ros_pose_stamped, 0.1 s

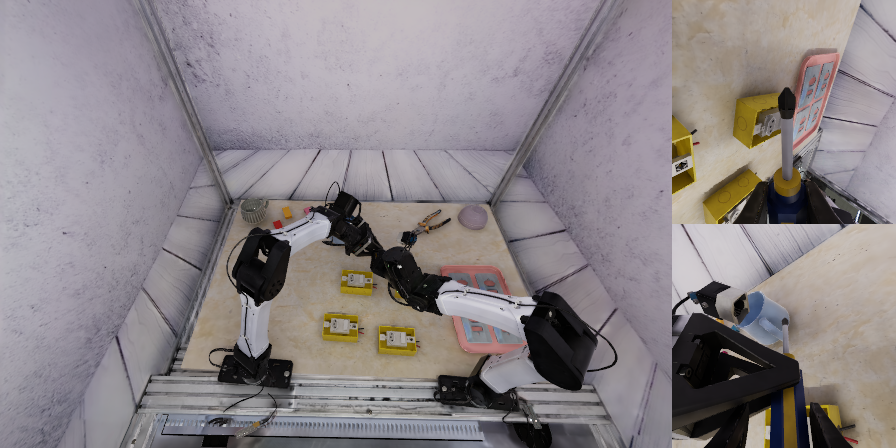R 317 -32 169, 81 32 -48, -1 -83 -56, 39. L 349 -23 155, -2 -80 -61, 20 -60 78, 22. Camera -186 57 890, 65 6 -76, 9 -100 0
right_pose: {position: {x: 0.3172, y: -0.0316, z: 0.1695}, orientation: {x: -0.850, y: 0.138, z: -0.437, w: 0.259}}
right_gripper: {position: 0.0389}
left_pose: {position: {x: 0.3485, y: -0.0226, z: 0.1555}, orientation: {x: 0.892, y: 0.084, z: -0.055, w: 0.441}}
left_gripper: {position: 0.0224}

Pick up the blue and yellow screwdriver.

right_pose: {position: {x: 0.3172, y: -0.0315, z: 0.1693}, orientation: {x: -0.850, y: 0.138, z: -0.437, w: 0.260}}
right_gripper: {position: 0.0399}
left_pose: {position: {x: 0.3488, y: -0.0171, z: 0.1558}, orientation: {x: 0.852, y: 0.258, z: -0.138, w: 0.434}}
left_gripper: {position: 0.0076}
